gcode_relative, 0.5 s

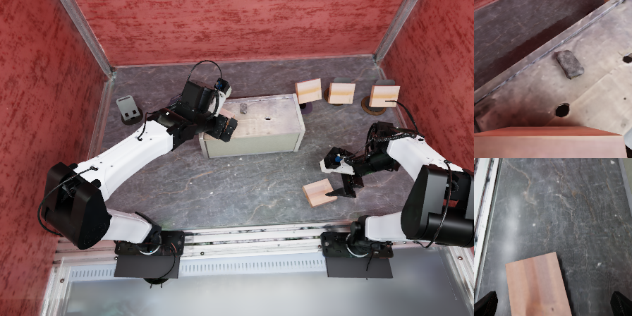R 183 -225 89, -2 68 -74, 100 8 4, 94. L 333 96 185, 59 -37 -71, -53 -85 0, 95. Camera -138 35 845, 46 2 -89, 1 -100 -1

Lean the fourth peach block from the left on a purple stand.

T1 G91 G1 X-0.4 Y-0.8 Z-18.9 A0.1 B-0.1 C0.2 S95.4
T2 G91 G1 X1.4 Y0.0 Z2.4 A1.9 B2.8 C0.1 S95.4
